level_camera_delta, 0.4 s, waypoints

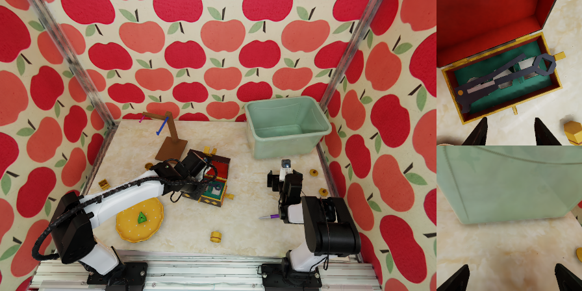R 271 807 464, 12 40 91, 99 -13 -7, 93. L -87 748 367, 24 91 33, 80 0 -60, 50. Camera 885, -1 79 61, 100 1 0

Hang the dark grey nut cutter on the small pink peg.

R500500500 L527502503494551513512
